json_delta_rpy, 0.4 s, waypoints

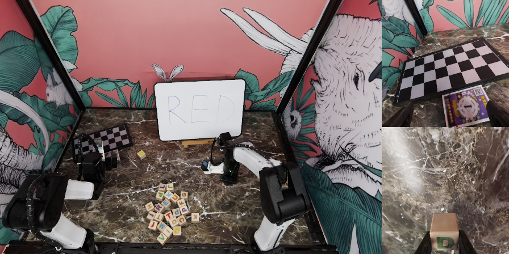R 276 -216 59, -3 -2 -100, 98 -21 -3, 29. L 380 351 85, 87 31 -40, 23 -95 -23, 93. Camera -120 -50 893, 64 -1 -77, 1 -100 2

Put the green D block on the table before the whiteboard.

{"right": {"position": {"x": 17.2, "y": -10.2, "z": -27.5}, "rotation": {"roll": 0.5, "pitch": -1.1, "yaw": 7.2}, "grip": 0.00}}
